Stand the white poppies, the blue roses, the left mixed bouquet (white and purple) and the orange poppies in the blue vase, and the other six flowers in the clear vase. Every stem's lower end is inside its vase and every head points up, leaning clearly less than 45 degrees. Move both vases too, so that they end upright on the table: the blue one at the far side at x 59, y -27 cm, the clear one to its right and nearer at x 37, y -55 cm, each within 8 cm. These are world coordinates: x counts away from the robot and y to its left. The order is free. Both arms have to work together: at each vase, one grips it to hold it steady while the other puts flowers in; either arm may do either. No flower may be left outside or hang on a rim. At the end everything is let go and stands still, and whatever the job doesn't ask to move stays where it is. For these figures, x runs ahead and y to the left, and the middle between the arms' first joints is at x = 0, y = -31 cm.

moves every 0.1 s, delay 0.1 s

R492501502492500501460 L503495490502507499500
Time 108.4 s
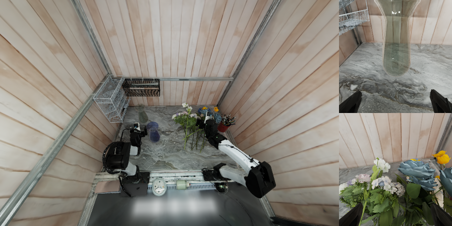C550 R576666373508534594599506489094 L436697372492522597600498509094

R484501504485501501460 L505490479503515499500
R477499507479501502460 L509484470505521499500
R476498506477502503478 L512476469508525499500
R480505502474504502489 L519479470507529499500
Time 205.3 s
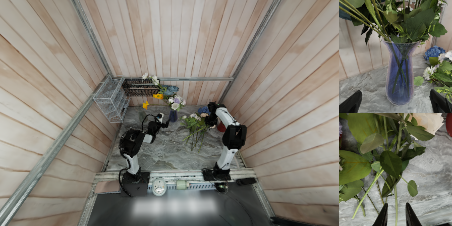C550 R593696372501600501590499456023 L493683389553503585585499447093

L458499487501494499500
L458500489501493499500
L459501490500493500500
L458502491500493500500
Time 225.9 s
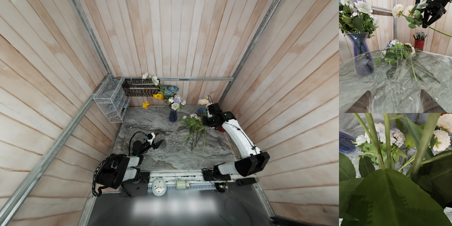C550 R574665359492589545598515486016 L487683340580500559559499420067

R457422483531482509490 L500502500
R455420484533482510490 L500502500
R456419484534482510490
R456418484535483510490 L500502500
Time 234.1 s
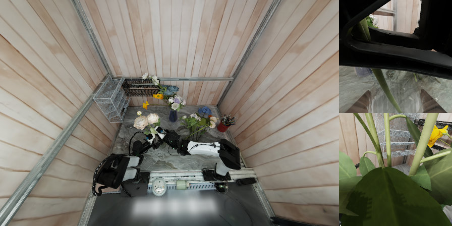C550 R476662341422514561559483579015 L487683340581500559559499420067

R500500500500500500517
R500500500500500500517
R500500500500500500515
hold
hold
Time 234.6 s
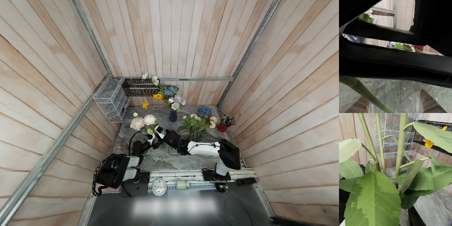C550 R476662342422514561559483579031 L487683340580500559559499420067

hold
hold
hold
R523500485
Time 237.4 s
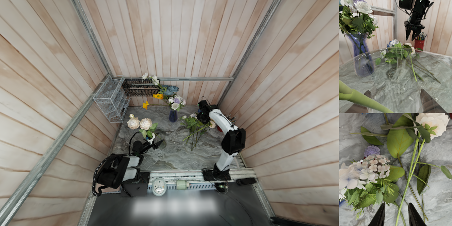C550 R579688381509597524566512426031 L487683340580500559559500420067

R515508483482513501500
R505499473488506500500
R499493479492502499500
R500492485495501499500
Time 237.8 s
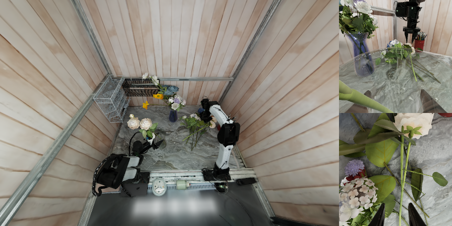C550 R585693382509599509554503416031 L487683340580500559559500420067

R500492487496501499500
R501493489497501499500
R501494491
R501494494
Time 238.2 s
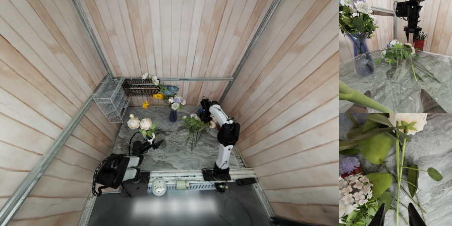C550 R585692380509599505554500416031 L487683340580500559559500420067

R501494498
R501495500
R501495501
R501497501
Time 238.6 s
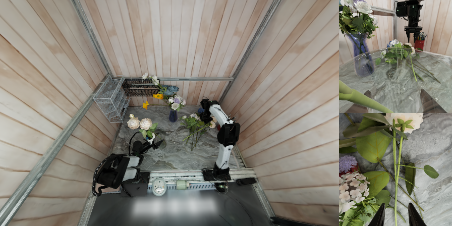C550 R585692379509599504553498416031 L487683340580500559559500420067

hold
hold
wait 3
R504516502500501499494
R506530503500501499494
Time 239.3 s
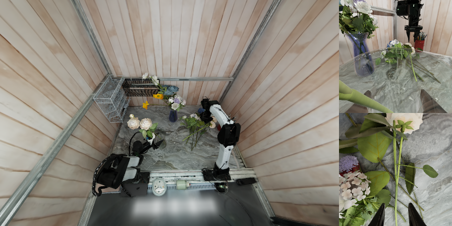C550 R585691379510599505553499415030 L487683340580500559559500420067

R508541503
R509546505500502499500
R508546509
R510545510
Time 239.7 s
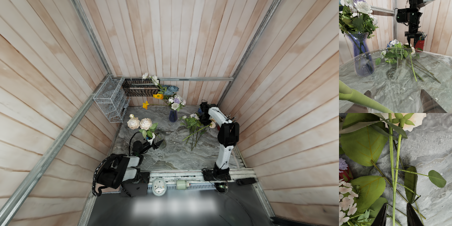C550 R586701378511599503553497415026 L487683340580500559559500420067

R508536509
R507535508
R506535506
R506538502
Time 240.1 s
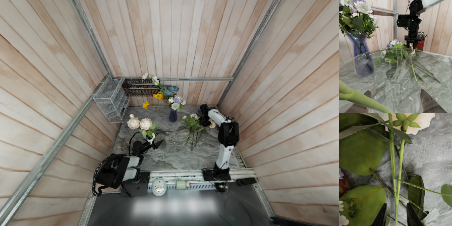C550 R587708380511599507552501414026 L487683340580500559559500420067

R506537500497500500500
R506534500497500500500
R505531500497499500500
R505530499496499500500
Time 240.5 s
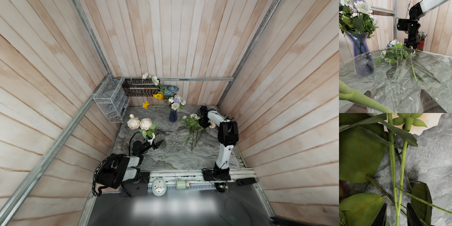C550 R588713380510599508551501414026 L487683340580500559559500420067

R505530498496499500500
R505530496495499500500
R505529496495499500500
R504526495495499500500
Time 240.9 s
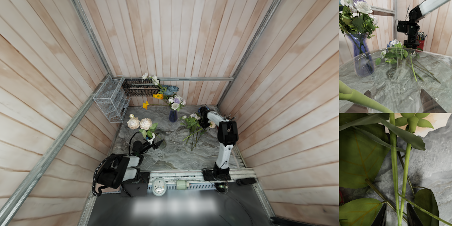C550 R588716381510599509551502414026 L487683340580500559559500420067

R504523495495499500500
R504522494495499500500
R504521494495499500500
R504521494495499500500
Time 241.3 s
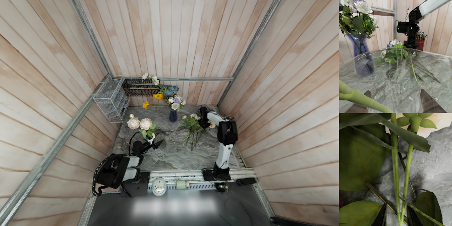C550 R588717382510599509551502414026 L487683340580500559559500420067

R503518494495500500500
R501511496
R499503499
hold
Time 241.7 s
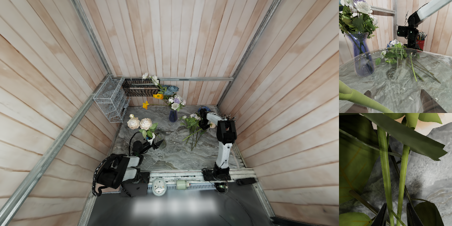C550 R589722380511599504552498414026 L487683340580500559559500420067

hold
hold
hold
R499499500500500500474
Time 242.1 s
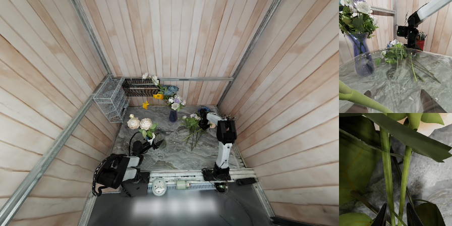C550 R589722381511599505552499414026 L487683340580500559559500420067

R499499500500500500474
R499499500500500500488
R499499500500500500488
R500499500500500500488
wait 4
R494473497
R488446495
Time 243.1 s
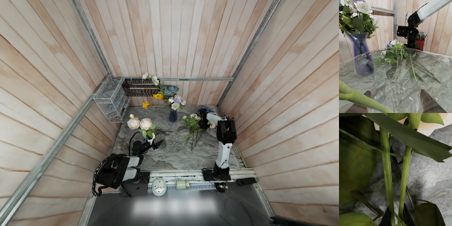C550 R589722380511599505552498414013 L487683340580500559559500420067

R482422494504497500490
R475406493509495500490
R471402488514489500490
R471405486517486499490
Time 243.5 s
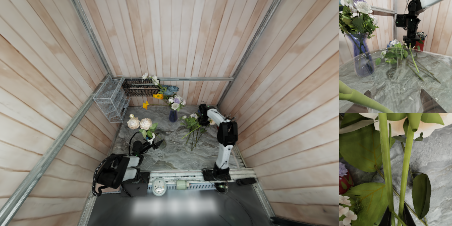C550 R583703381510599509556502417013 L487683340580500559559500420067

R470412485521481498490
R470415488524478497490
R470416492527476497490
R470415496529475497490
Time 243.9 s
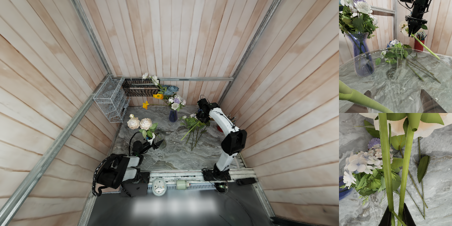C550 R572677376505596529571517431013 L487683340580500559559500420067

R470415499531475497490
R469415500532474498490
R467415502534474498490
R465413502535474499490
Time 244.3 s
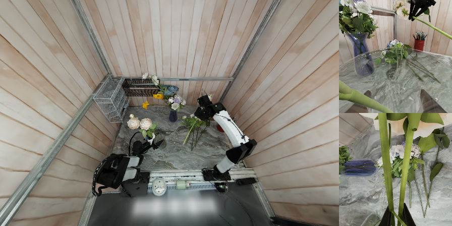C550 R561656373494586551586530459013 L487683340580500559559500420067

R463412502536474500490
R461411501537474501490
R459412499537474502490
R456412497538473503490
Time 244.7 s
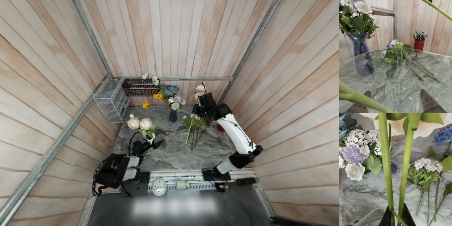C550 R549637371478570568593536493013 L487683340580500559559500420067

R452412495538472504490
R450412493538472504490
R447412491539472505490
R445414490539472506490
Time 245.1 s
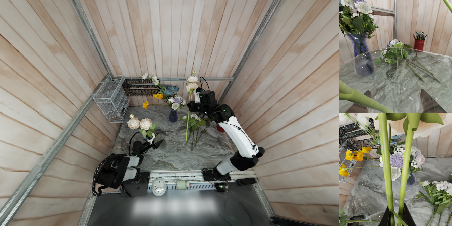C550 R534619369458551575590533528013 L487683340580500559559500420067

R438422488538471506490
R432427487537471505490
R423439483534474505490
R419449479532476506490
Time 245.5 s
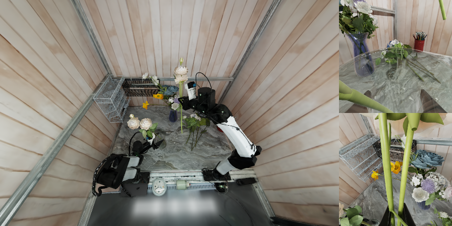C550 R515603366436529571577521560013 L487683340580500559559500420067

R419468474525484506490
R423480474519490507490
R427489475514497509490
R431493479511501510490
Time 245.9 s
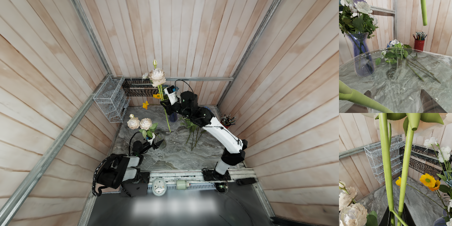C550 R487604356422521559562508578013 L487683340580500559559500420067

R457486491509504511490
R482477500508505511490
R502466505508505512490
R509458506508505513490
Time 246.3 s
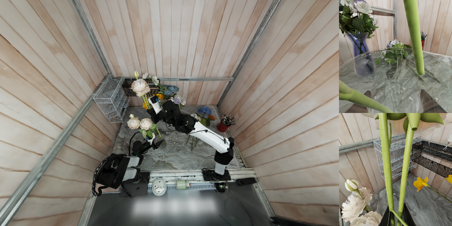C550 R470612350421521558560505580013 L487683340580500559559500420067

R508461504507503512490
R508463503506502511490
R506466501506502510490
R505473500505501508490
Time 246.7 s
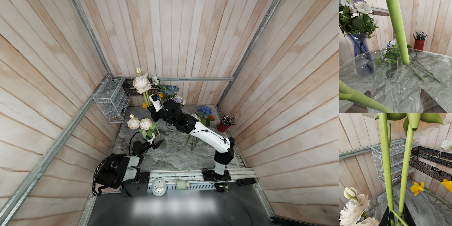C550 R471607351422515561562506578013 L487683340580500559559500420067

R503483498503500505490
R502490498502500503490
R502494497
R502495498
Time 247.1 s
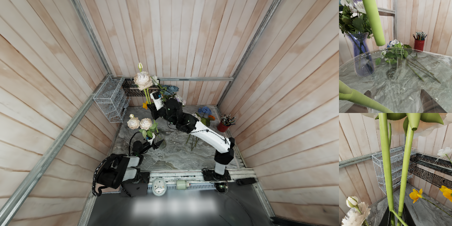C550 R472603352422509562563506578013 L487683340580500559559500420067

R502498498
hold
R500502499
R499504500
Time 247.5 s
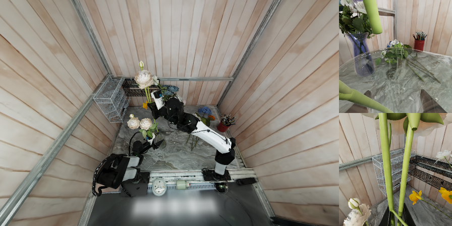C550 R473601351422508562563507578013 L487683340580500559559500420067

R499504500
R499504501
R499504501
R499504501
R499504500
R499504500
R499504500
R499504500
R499504501
R504517495501499500490
R508530490502499500490
R510530487504499502490
R508518490505500506490
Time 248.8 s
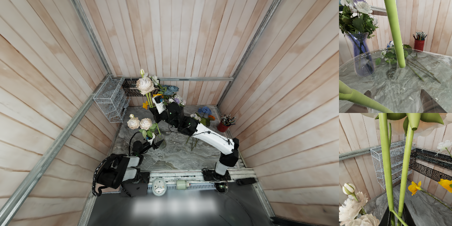C550 R475612350423514562563504578013 L487683340580500559559500420067

R505511491506500509490
R503508492506499509490
R502514493505499508490
R501518494504499507490
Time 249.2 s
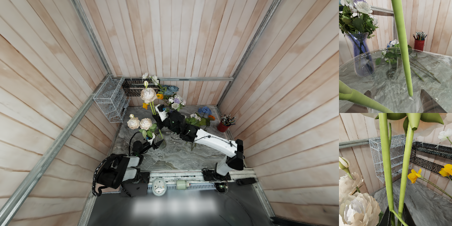C550 R477623348423512562563503578013 L487683340580500559559500420067

R500516494503499507490
R499518493502499506490
R499519492502498506490
R500517492502498506490
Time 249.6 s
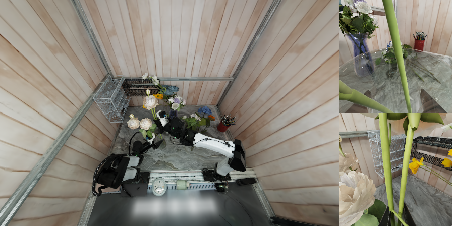C550 R478635347422512562563503578013 L487683340580500559559500420067

R500520494502498505490
R498519494501498505490
R497518494501498505490
R496508495501498505490
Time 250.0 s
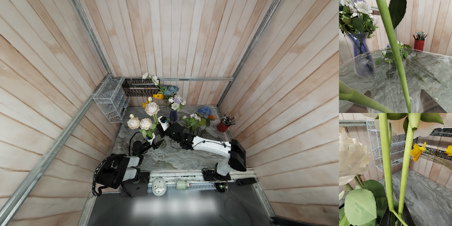C550 R479647346422513562562503578013 L487683340580500559559500420067

R495507496501498504490
R494509496500498503490
R494514497499498502490
R494517497499497501490
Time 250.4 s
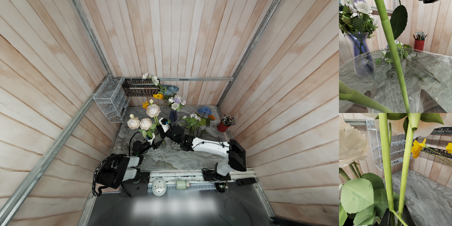C550 R480649346422511562562503578013 L487683340580500559559500420067

R493517497499497501490
R493517498
R493517499498498500490
R493518499498498500490
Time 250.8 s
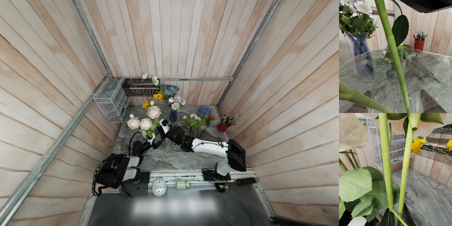C550 R481652345422511562562503578013 L487683340580500559559500420067

R493519499497498499490
R493518500497498500490
R492515500498498500490
R493513500498498500490
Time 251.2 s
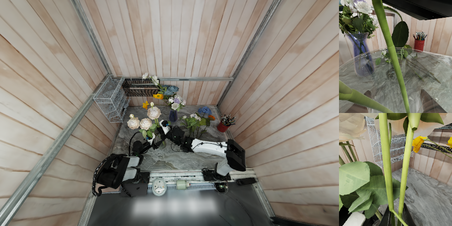C550 R481654345422511561562503578013 L487683340580500559559500420067

R493511499498498500490
R494511499498498500490
R494511499498498500490
R495510499
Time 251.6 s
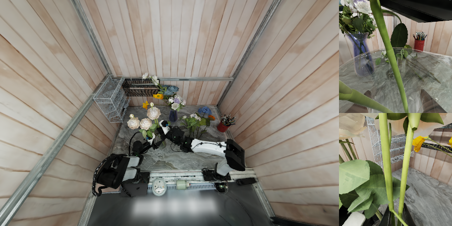C550 R480655345422511561562503579013 L487683340580500559559500420067

R496507500
R498502500
hold
R500498500
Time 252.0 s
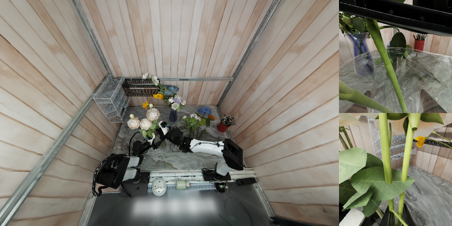C550 R479658345421513560561504579013 L487683340580500559559500420067

hold
hold
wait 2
R500499500500500500516
R500499500500500500516
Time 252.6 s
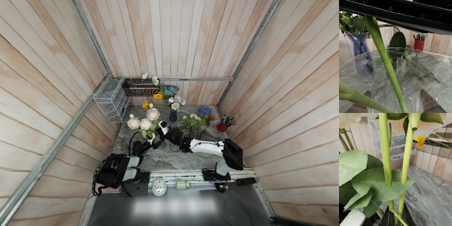C550 R479657345421512560561505579014 L487683340580500559559500420067

R500499500500500500513
hold
hold
hold
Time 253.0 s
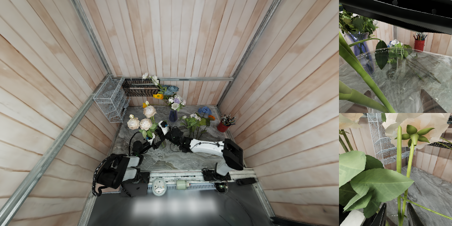C550 R479657345421512560561505579027 L487683340580500560560499420067

hold
hold
R523498487
R545496473
R567494465498502500500
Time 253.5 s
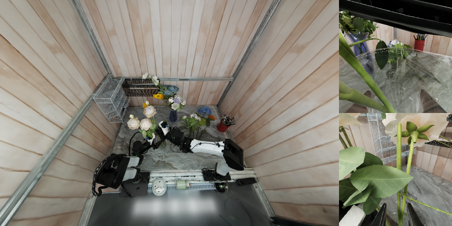C550 R482659343421514560561504579027 L487683340580500560560499420067

R573485465497504502500
R575492482489511500500
R576511499480517496500
R574529517472522491500
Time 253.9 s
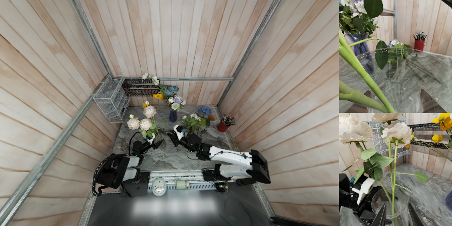C550 R504651333422511562563510577027 L487683340580500560560499420067

R573543527466525488500
R569547530463526487500
R566540528462526489500
R564535525463525492500
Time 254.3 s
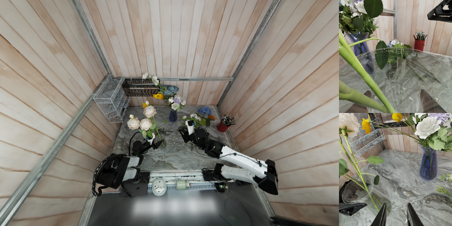C550 R527658344442535573581525553027 L487683340580500560560499420067

R563537523463524492500
R561544520462523492500
R560546518461522493500
R559545516462522494500
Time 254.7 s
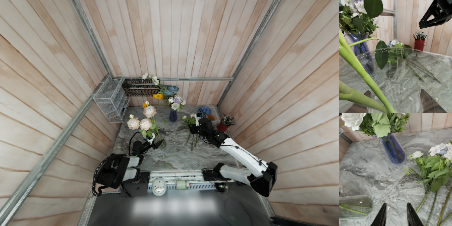C550 R547666357466562571593532517027 L487683340580500560560499420067

R558544515463522495500
R557545514464522496500
R557545513464522496500
R557545513464523496500
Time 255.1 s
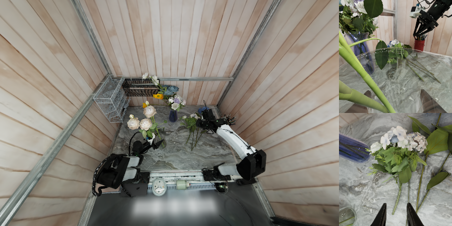C550 R567679368487585551594527480027 L487683340580500560560499420067

R556544513464523496500
R556543511464523496500
R556542510464523496500
R538528497473516496500
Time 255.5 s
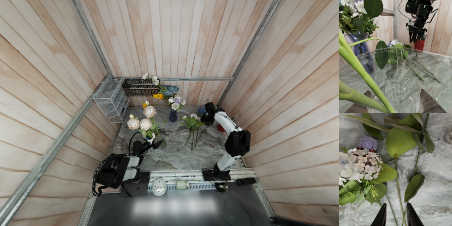C550 R586693379500597524585513449027 L487683340580500560560499420067

R519515485481508497500
R506502475488502497500
R500496480492500498500
R500496485494500498500
